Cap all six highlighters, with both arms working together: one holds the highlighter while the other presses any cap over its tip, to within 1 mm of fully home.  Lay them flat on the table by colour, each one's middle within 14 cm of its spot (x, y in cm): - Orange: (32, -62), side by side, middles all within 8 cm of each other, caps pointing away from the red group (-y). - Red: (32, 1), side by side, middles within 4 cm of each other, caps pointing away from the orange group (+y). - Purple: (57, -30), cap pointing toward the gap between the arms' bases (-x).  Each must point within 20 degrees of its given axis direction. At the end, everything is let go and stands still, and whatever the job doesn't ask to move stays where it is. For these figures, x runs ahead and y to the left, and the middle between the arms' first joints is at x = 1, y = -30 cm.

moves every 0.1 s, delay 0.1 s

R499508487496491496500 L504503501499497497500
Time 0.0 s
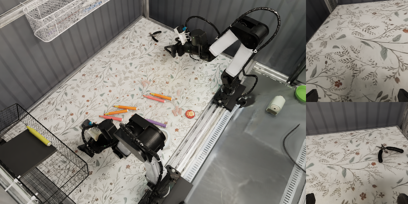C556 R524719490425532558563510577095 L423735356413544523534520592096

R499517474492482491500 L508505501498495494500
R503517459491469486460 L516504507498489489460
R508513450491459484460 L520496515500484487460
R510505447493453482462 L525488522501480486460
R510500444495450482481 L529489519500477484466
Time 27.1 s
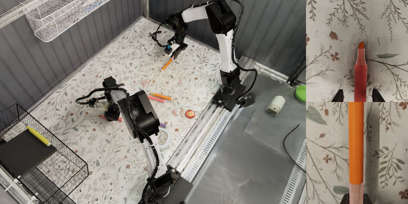C556 R530741484481594473419500559014 L447744389467594505517501598036

R500514498 L502510503
R501516497 L502510502
R501513497 L502510502
R501511498 L502509501
R501507497 L502505501500500499464
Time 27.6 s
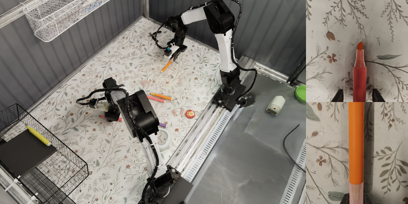C556 R530746484480594473419500559014 L447746389467594504518502598036

R501505497 L501501501500500500464
R501503497 L501500501500500500486
R501503497 L501500500500500500487
R502503496 L501500500500500500487
R502503497
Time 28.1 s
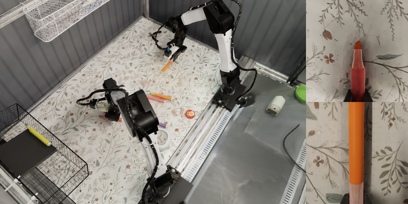C556 R529746485480594474419500559014 L447747390467594505519501598014

R501502497
hold
hold
hold
R500500499500500500514 L500494500
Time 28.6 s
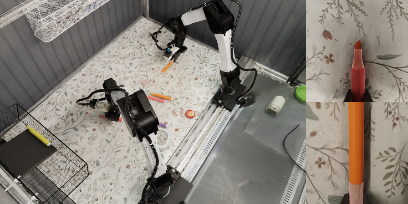C556 R530747484481594473420501560014 L447747390467594505519501598014

R500500499500500500510 L500489500
R499499500500500500509 L501473500
R499499500 L501457500501501500490
R499495500 L514438503503512500490
R499492500 L527424505507523500490
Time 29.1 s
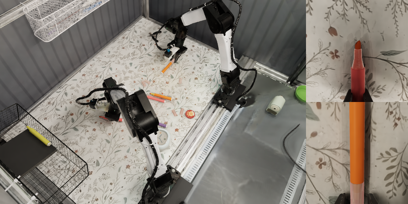C556 R530747484481594473420501560024 L448742389469595503520503598014

R499483500 L552426505510537499490
R499474501 L573438503511547496490
R499460501 L586464498509553493490
R498449501 L589481497508556491490
R502449488504494501513 L587490498508555491490
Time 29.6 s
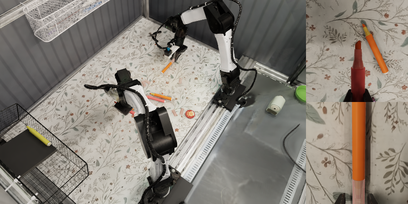C556 R530742484482594471420503560024 L474722388484595528567490574014

R506454474505489500513 L586491500509554491490
R515469451507480498507 L576489503509547491490
R522484435509473495500 L566487504509541492490
R527498430511470494500 L545487505508529494490
R524505436512470495500 L531488503507520495490
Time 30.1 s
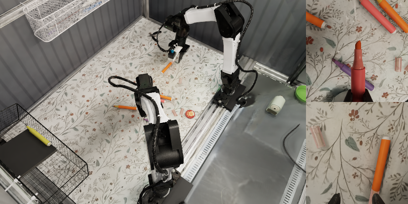C556 R534732462491596473408502538036 L502723387513594532594478526014

R517508458512477498500 L516488502506512497490
R509509476511484501500 L509488502505507498490
R501505495509491503500 L507488502505504499490
R499501505507496503500 L506488502505503499490
R497497509506498503500 L505488502505503499490
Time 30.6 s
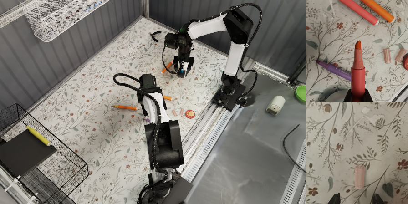C556 R539736448500598479402504518036 L505722386517593533595476518014

R498496507505498503500 L504488503505503499490
R499496506504498502500 L504490503504502499490
R500495505504498502500 L503494502
R500496504503499502500 L502497502
R500497503 L500498502
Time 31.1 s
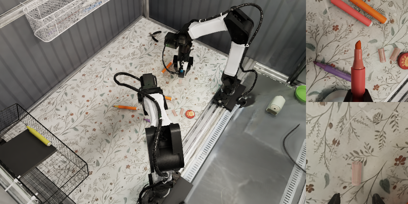C556 R538735450498599483401501517036 L506720387519592535595474516014

L499499502
L499499502
L499499502
L499499502
L499499502
L499499502
L499499502
L499499502
L499499501
L499499501
L499499501
hold
R499504497500501500500
R497509494500503500500
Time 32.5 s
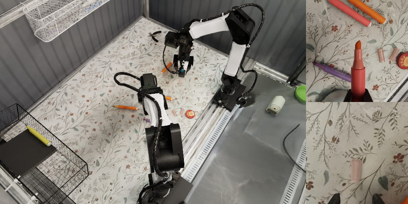C556 R538736450498599484401500516036 L506720387519592535595474515014

R498519494500503500500
R498526494500503500500
R498526497
R496524499
R494517501
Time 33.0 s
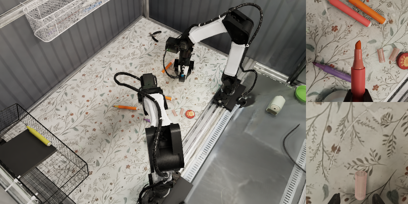C556 R539744448498599484402501518036 L506720387519592535595474515014

R494513501
R496511500
R497511499
R498509499
R499507499
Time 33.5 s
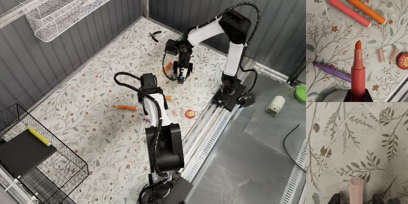C556 R538747448497599484402500518036 L506720387519592536595474515014

R499505499
R500504498
R501504498
R501504498
R501503498499501498464
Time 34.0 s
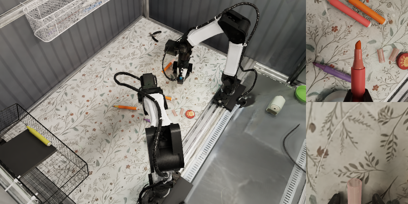C556 R538747448497599484402500519036 L506720387519592536595474515014

R500502498499501499464
R500501499499500500486
R500500499500500500487
R500500499500500500487
R500500499500500500487
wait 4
R500495500
R500489500
R500473499
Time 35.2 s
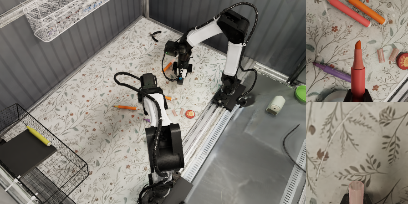C556 R538748448498599484402501519014 L506720387519592536595474515014

R500458499
R491442497501499507490
R488436493502498512490
R478440484503495521490
R468444478504494528490
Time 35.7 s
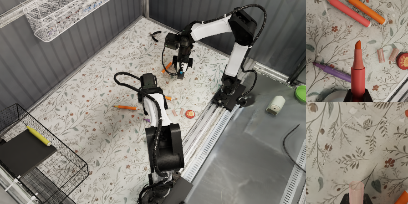C556 R533729445486598487402488514014 L506720387519592536595474515014

R460456474503493533490
R455467474503493537490
R456478473501493537490
R454481473501493539490
R450475473500493542490
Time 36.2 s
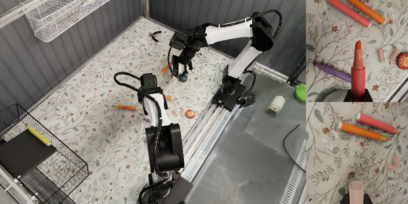C556 R524724433457589487410457503014 L506720387519592536595474515014

R447469473500493544490
R445463473499493547490
R445458473498493548490
R447458473496493548490
R449456472495493548490
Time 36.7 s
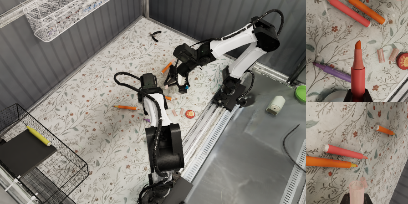C556 R512725420426564478435424494014 L506720387519592536595474515014

R456464475495494541490
R464469477495494535490
R471466485496497529490
R476465491496498524490
R481463496497499520490
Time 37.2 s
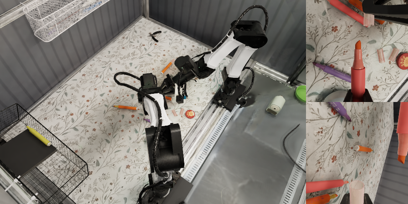C556 R506728412417548471452413493014 L506720387519592536595474515014

R484466499498500516490
R488471500498500513490
R489474500498500512490
R490475500498500511490
R490476500498500511490
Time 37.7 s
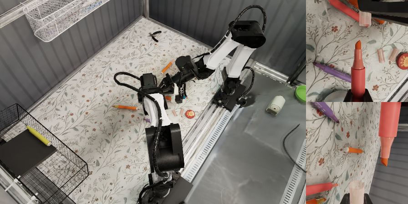C556 R504725412415543470457410494014 L506720387519591536595474515014

R491479501499500509490
R493483501499501508490
R495487501500501506490
R496490501500501504490
R498495502
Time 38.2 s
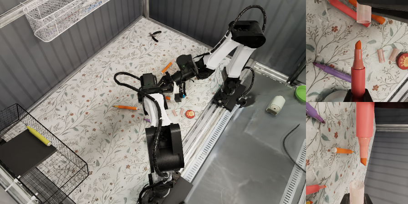C556 R502721412412536470464407495014 L506720387519591536595474515014

R499497502
R499497501
R499498501
R499498501
R499499502
R499499502
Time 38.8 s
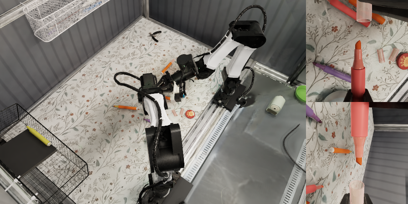C556 R502720412411535470465407495014 L506720387519591536595474515014

hold
hold
hold
R500501498
R500501496
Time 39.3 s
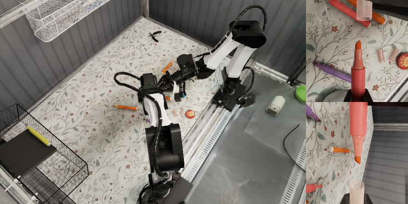C556 R501720412411535471465407495014 L506720387519591536595474515014

R500501494
R499500491499499500490
R499500490
R499500493
R498500494
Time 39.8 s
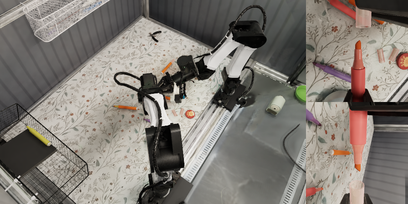C556 R502720409411535470464407495014 L506720387519591536595474515014

R498500495
R498500495
R498500496
R498500498
R498500498
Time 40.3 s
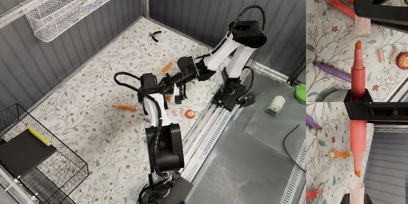C556 R502720408411535470464407495014 L506720387519591536595474515014

R498500498
R498500498
hold
hold
hold
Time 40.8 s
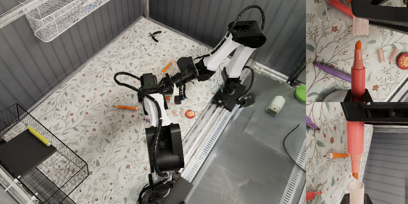C556 R501720408411535470465406495014 L506720387519591536595474515014

hold
hold
R500502499499499500490
R500503498
R500503496
R501502494499498500490
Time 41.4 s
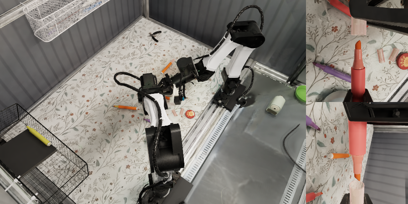C556 R501721408411535470465407496014 L506720387519591536595474515014

R502501492
R502502492
R502502490
R502502490
R503501489 L501499501
